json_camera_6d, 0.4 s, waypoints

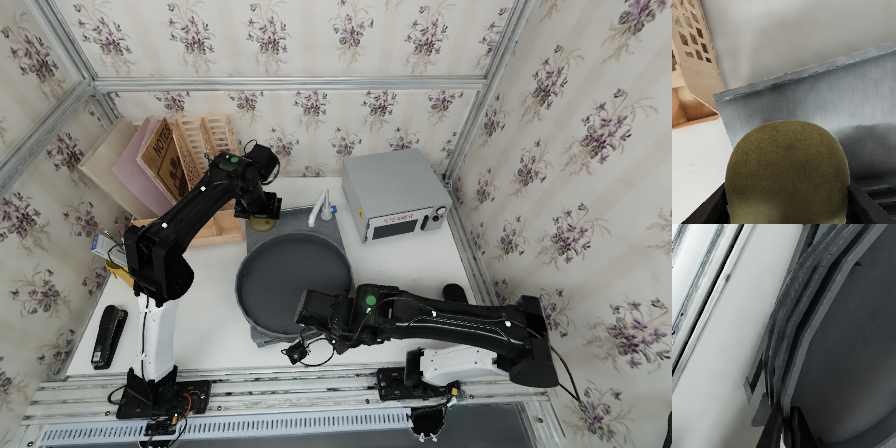R -16 225 694, -26 30 92, -52 -84 12, 5. L -208 -20 875, -1 39 92, 100 4 -1, 68. Camera 844, 2 -62 -78
{"right": {"position": [-0.016, 0.225, 0.694], "rotation": [-0.810, 0.448, -0.378, -0.524, -0.843, 0.124], "gripper": 0.005}, "left": {"position": [-0.208, -0.020, 0.875], "rotation": [0.041, -0.919, 0.393, 0.999, 0.041, -0.008], "gripper": 0.068}}

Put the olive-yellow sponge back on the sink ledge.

{"right": {"position": [-0.017, 0.225, 0.694], "rotation": [-0.814, 0.444, -0.375, -0.521, -0.844, 0.130], "gripper": 0.000}, "left": {"position": [-0.217, -0.002, 0.911], "rotation": [0.002, -0.928, 0.372, 1.000, 0.009, 0.016], "gripper": 0.027}}
